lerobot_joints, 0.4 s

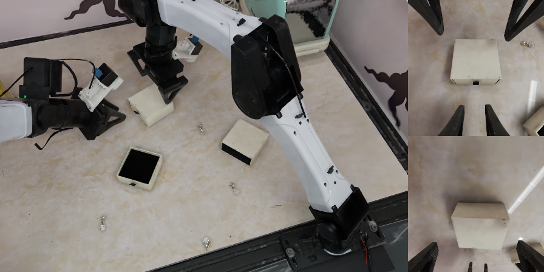R joints 29 141 134 -78 -9 95, 431 -53 76, 2 17 -98, -93 -37 -8, 93. L joints -21 110 64 -5 35 34, 389 50 58, 27 -70 -66, -93 -37 2, 27. Camera -107 -4 700, 50 -16 -85, -29 -96 0
{"right_j1.pos": 28.8, "right_j2.pos": 140.6, "right_j3.pos": 134.2, "right_j4.pos": -77.8, "right_j5.pos": -8.5, "right_j6.pos": 95.4, "right_grip.pos": 99, "left_j1.pos": -21.2, "left_j2.pos": 110.3, "left_j3.pos": 63.9, "left_j4.pos": -5.2, "left_j5.pos": 34.6, "left_j6.pos": 33.6, "left_grip.pos": 29}

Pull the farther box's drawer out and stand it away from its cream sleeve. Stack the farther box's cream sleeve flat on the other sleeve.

{"right_j1.pos": 28.9, "right_j2.pos": 143.1, "right_j3.pos": 136.0, "right_j4.pos": -78.7, "right_j5.pos": -8.4, "right_j6.pos": 95.0, "right_grip.pos": 100, "left_j1.pos": -22.5, "left_j2.pos": 113.1, "left_j3.pos": 64.2, "left_j4.pos": -1.6, "left_j5.pos": 33.7, "left_j6.pos": 32.2, "left_grip.pos": 30}
